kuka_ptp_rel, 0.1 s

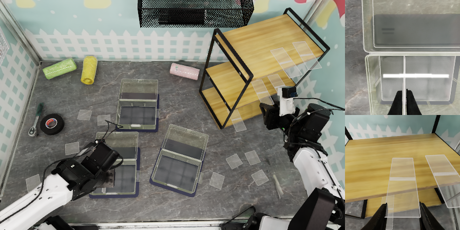R joints -24 83 46 6 -33 -17, 405 -381 180, 88 22 -42, 23 -97 -1, 43. L joints -39 68 40 -49 -9 -37, 187 194 66, 27 0 -96, 1 -100 0, 7. Camera -5 -3 863, 47 -5 -88, -2 -100 4

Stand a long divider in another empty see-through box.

R: GRIP(0.0)
L: PTP_REL {A1 -0.19, A2 0.13, A3 -0.51, A4 0.67, A5 -0.05, A6 -0.19}
L: GRIP(0.0)
